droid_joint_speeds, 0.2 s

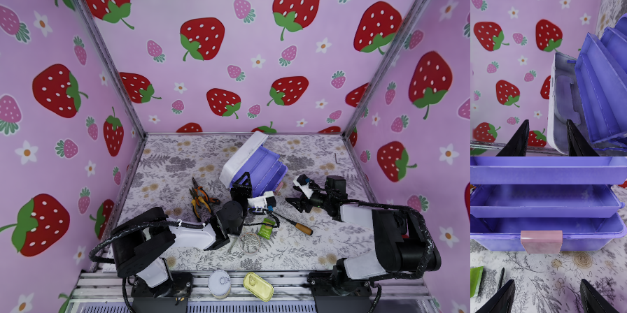R joints 1 85 27 15 -44 -33, 318 -185 86, 52 70 -49, 80 -60 0, 68. L joints -61 92 34 61 -46 87, 299 11 231, 96 -27 3, 0 -10 -99, 41. Camera -124 53 877, 63 0 -78, -1 -100 0

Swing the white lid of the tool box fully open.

[0.00, 0.00, 0.00, 0.00, 0.00, 0.00, 0.26, -0.08, 0.48, 0.05, 0.34, -0.13, 0.53, 0.69]
